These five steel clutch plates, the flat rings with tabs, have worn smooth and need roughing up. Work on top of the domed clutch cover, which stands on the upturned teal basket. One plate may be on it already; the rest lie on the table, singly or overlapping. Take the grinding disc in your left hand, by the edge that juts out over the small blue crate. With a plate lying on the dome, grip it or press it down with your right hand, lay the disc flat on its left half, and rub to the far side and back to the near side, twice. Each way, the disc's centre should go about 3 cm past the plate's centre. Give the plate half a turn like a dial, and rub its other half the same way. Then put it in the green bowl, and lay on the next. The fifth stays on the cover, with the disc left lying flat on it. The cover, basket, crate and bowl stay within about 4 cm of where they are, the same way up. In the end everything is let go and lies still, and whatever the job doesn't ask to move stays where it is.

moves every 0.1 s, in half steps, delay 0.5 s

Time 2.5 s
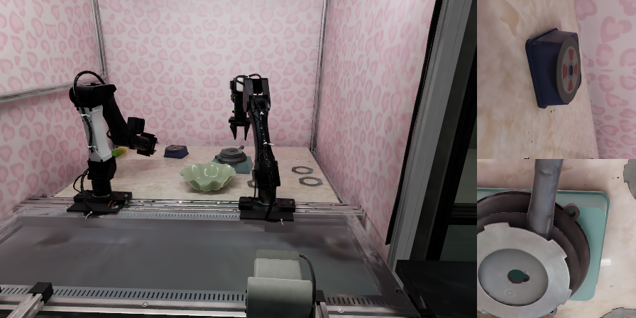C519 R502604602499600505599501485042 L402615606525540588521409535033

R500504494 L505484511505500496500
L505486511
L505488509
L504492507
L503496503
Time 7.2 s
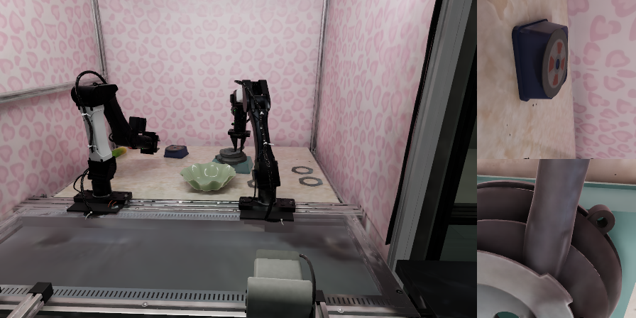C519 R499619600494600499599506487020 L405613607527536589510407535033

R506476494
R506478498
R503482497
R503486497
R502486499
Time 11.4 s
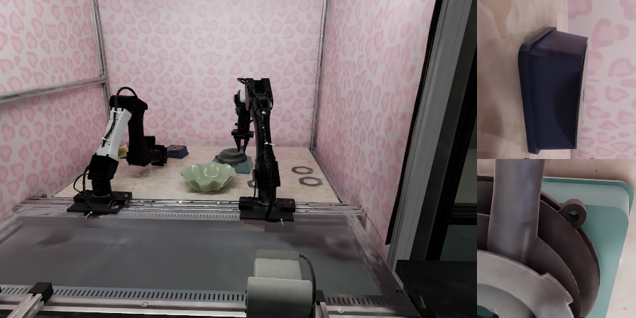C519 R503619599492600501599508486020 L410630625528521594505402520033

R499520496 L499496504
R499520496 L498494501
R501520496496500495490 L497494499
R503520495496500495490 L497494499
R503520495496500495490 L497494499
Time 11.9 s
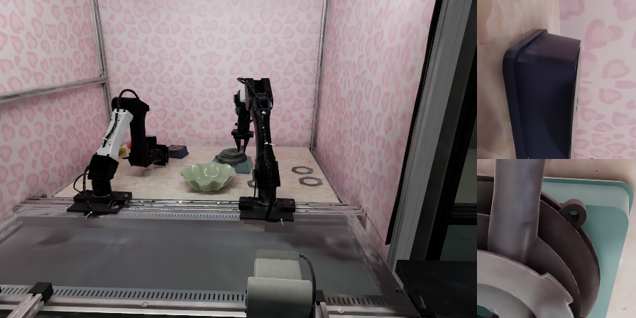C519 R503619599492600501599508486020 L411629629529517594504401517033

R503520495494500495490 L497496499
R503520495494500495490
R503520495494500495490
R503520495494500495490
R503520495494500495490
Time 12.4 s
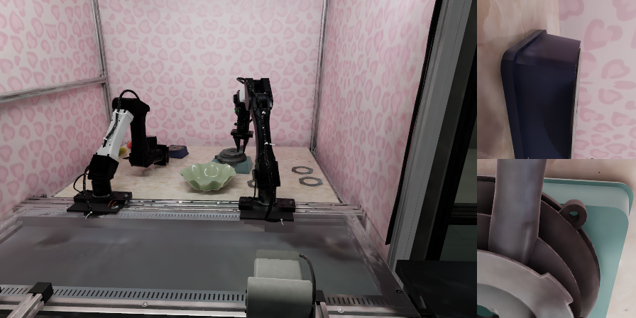C519 R502619599493600502599508487020 L411629629529516594504401516033

R503520495494500495490 L499504496
R503520495494500495490 L501504496
R503520495494500495490 L501504496
R503520495494500495490 L499504498
R503520495494500495490
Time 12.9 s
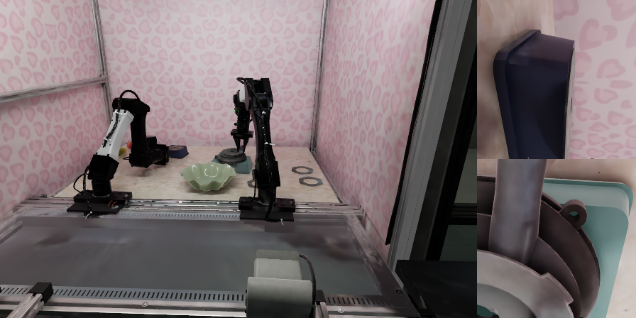C519 R502619599493600502599507487020 L412628630529515595503401514033

R503520495494500495490
R503520495494500495490
R503520495494500495490 L503502510
R503520495494500495490 L507502521502500499500
R503520495494500495490 L510502531
R503520495494500495490 L511500536
R503520495495500497490 L511498534500500500487
R503520495495500497490 L510500532498500501487
R503520495494500495490 L508504527496500501483
R503520495494500495490 L507508523496500501490
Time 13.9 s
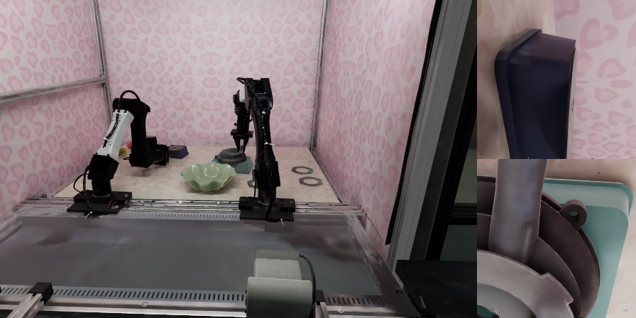C519 R502619599493600502599507487020 L412629630529514595503401514033

R503520495495500497490 L505508515498500501495
R503520495495500497490 L504508511
R503520495495500497490 L500504506504500499500
R503520495495502497490 L502498506508500498500
R503520495494500495490 L502496506508500498489
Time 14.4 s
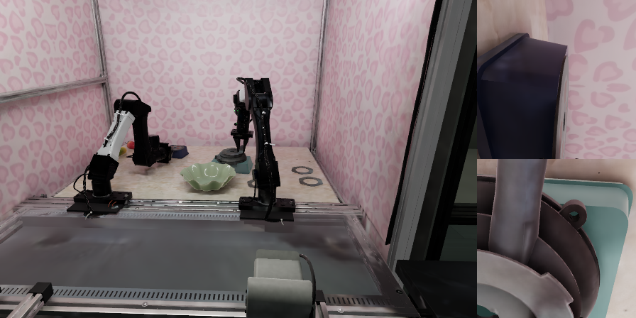C519 R502619599493600502599507487020 L414628636529512595503401512013

R503520495494500495490 L502496506504500499489
R503520495495500497490 L502504506
R503520495495500497490 L501516504494500502500
R503520495495500497490 L501516504494500502500
R503520495494500495490 L499516504
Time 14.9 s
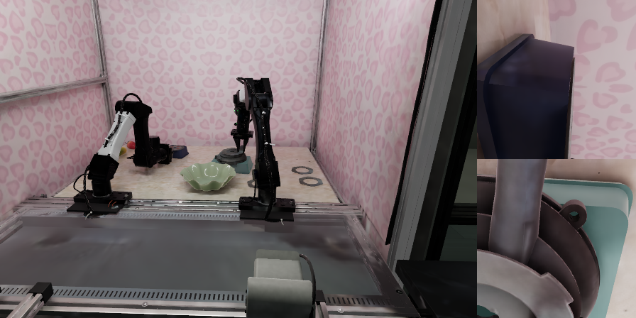C519 R502619599493600502599507487020 L414629636529511595502401510007

R503520495494502495490 L501484502498500501499
R503520495494500495490 L500454500504500499499
R503520495495502497490 L503428491504516499499
R503520495495502497490 L505402484506532498499
R503520495495500497490 L519392473509546495499
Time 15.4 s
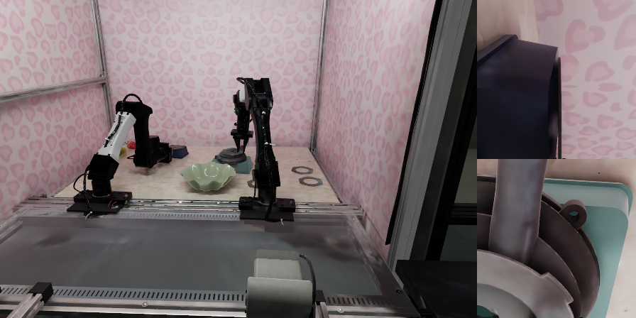C519 R502619599493600502599507487020 L414627637529507595501400507002

R503520495494500495490 L530386468515554493499
R503520495493500498490 L558412452515560493499
R503520495493500498490 L581436439513562494499
R503520495495500497490 L590450434513562494499
R503520495494500495490 L592452433513560494499
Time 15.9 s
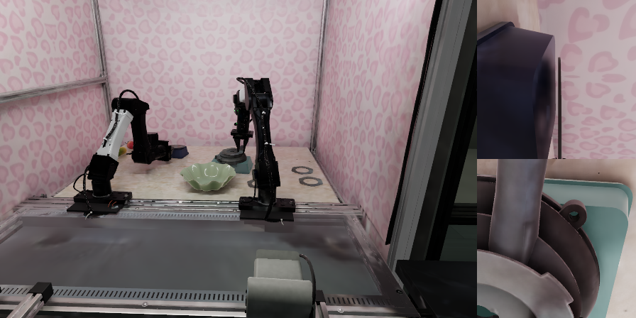C519 R502619599493600502599507487020 L415623636537512592502401511002

R503520495494500495490 L572448448515546493499
R503520495495500497490 L574448448517546493499
R503520495495502497490 L574448449516546491499
R503520495493500498490 L561448460516538491499
R503520495493500498490 L568452458516542491499
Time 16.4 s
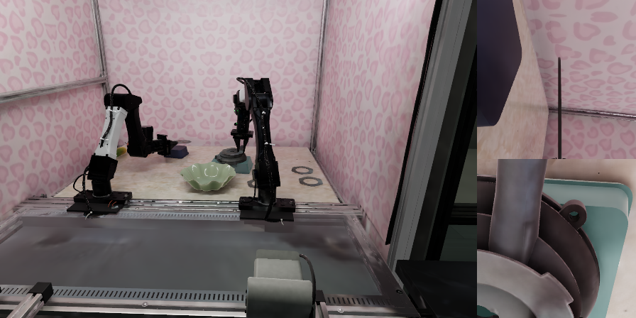C519 R502619599493600502599507487020 L424617629565510576502401511002

R503520495493500498490 L571460453514544491499
R503520495493500498490 L559464461512536492499
R503520495493500498490 L565468454512540492499
R503518495493500498490 L568470449510544491499
R503518495495500497490 L556470459510536491499
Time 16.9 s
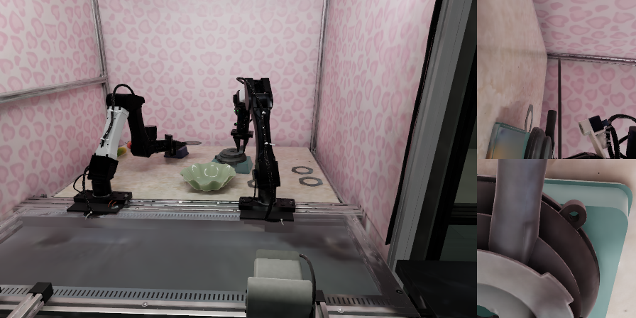C519 R502619599493600502599507487020 L437615620583508555503400510002

R503518495495500497490 L560472452510540491499
R503518495495500497490 L563472447510544491499
R503518495495502497490 L552470459510536493499
R503518495495500497490 L551472455510536493499
R503518495495500497490 L544474455508534493499
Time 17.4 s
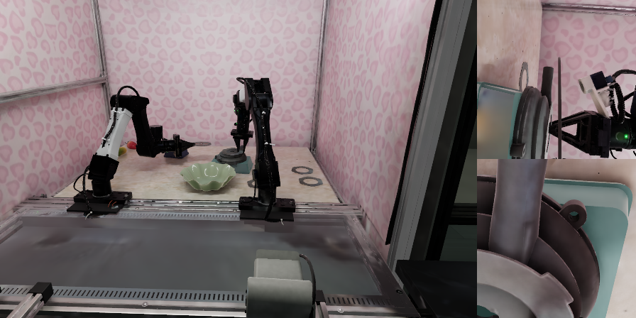C519 R502619599493600502599507487020 L449614612594505534502400507002

R503518495495500497490 L544478459508534493499
R503518495495500497490 L537482463506528494499
R503518495495500497490 L530480468505524494499
R503518495495500497490 L525480473505520494499
R503518495495500497490 L523478478506516494499
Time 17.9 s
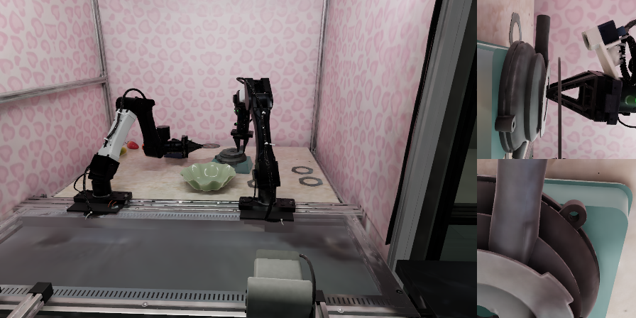C519 R502619599493600502599507487020 L459614604599502512501400506002

R503518495495500497490 L519480481506514494499
R503518495495502497490 L517480482506514494499
R503518495495500497490 L518478484506512494499
R503518495495500497490 L519476486508512493499
R503518495495500497490 L517476486508510493499
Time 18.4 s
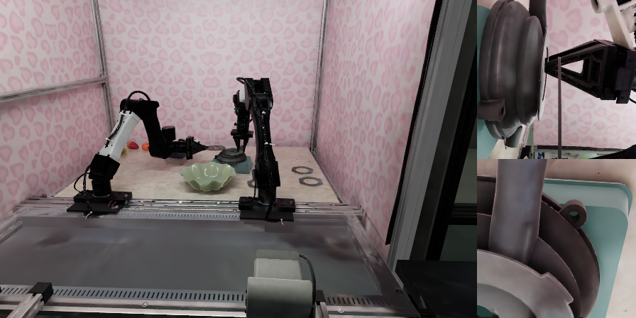C519 R502619599493600502599507487020 L466614598600501496501400506002

R503518495495500497490 L512476490508508493499
R503518495495500497490 L506476494506506494499
R501518496495500497490 L503476497507504496499
R503518495495502497490 L504476499509502495499
R503518495495502497490 L504476499509502495499
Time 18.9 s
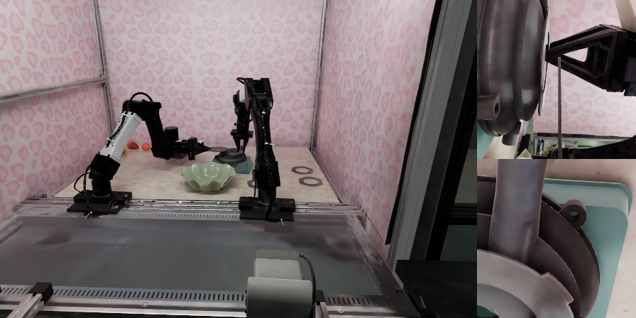C519 R502619599493600502599507487020 L469615596599500489501400506002

R503518495493502498490 L504476501509500495499
R503518495493500498490 L504476501509500495499
R503518495495500497490 L504478499507500496499
R503518495495500497490 L502480499507500496499
R503518495495502497490 L501482502505500496499
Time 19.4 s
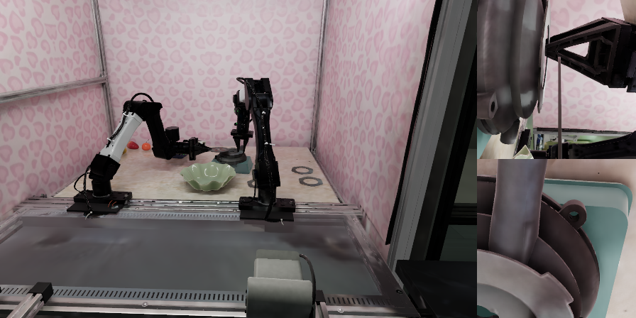C519 R502619599493600502599507487020 L469614595599500486501400506002

R501518496495500497490 L501484502
R503518495495500497490 L501486502
R503518495493500498490 L500490500
R503518495495500497490 L500492500
R503518495495500497490 L500492500
R503518495495502497490
